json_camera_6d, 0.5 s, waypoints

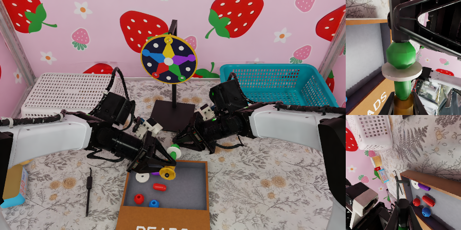R 17 71 745, -80 32 51, 55 72 41, 14. L -12 124 677, 87 43 24, 48 -62 -62, 25. Camera 714, 0 -69 -73
{"right": {"position": [0.017, 0.071, 0.745], "rotation": [0.238, -0.612, 0.754, 0.553, 0.724, 0.413], "gripper": 0.014}, "left": {"position": [-0.012, 0.124, 0.677], "rotation": [0.123, -0.657, 0.744, 0.480, -0.617, -0.624], "gripper": 0.025}}

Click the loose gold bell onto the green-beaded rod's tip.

{"right": {"position": [0.016, 0.075, 0.745], "rotation": [0.229, -0.606, 0.762, 0.553, 0.725, 0.410], "gripper": 0.000}, "left": {"position": [-0.012, 0.121, 0.681], "rotation": [0.113, -0.677, 0.727, 0.488, -0.600, -0.634], "gripper": 0.019}}
